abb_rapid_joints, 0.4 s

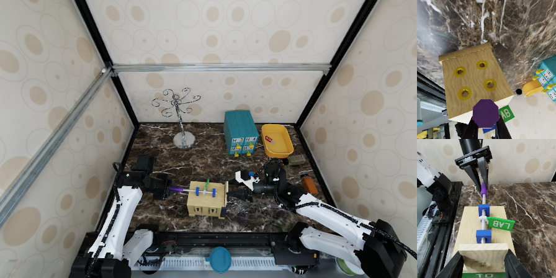R joints 39 59 30 6 -45 -15, 166 -21 213, 7 96 -27, 100 -8 -2, 44. L joints -2 55 49 -67 32 -86, 179 210 172, 24 -55 -80, 94 -8 33, 17. Camera -137 68 883, 65 0 -76, 0 -100 1
T_ROB_R: MoveAbsJ [38.7,58.8,30.2,6.5,-44.5,-15.3], vmax, fine, tool0;
T_ROB_R: g_MoveTo 43.6;
T_ROB_L: MoveAbsJ [-2.5,55.3,49.0,-66.9,32.4,-86.2], vmax, fine, tool0;
T_ROB_L: g_MoveTo 17.2;

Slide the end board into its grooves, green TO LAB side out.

T_ROB_R: MoveAbsJ [38.9,60.7,26.7,12.1,-44.1,-15.9], vmax, fine, tool0;
T_ROB_R: g_MoveTo 0.0;
T_ROB_L: g_MoveTo 0.0;
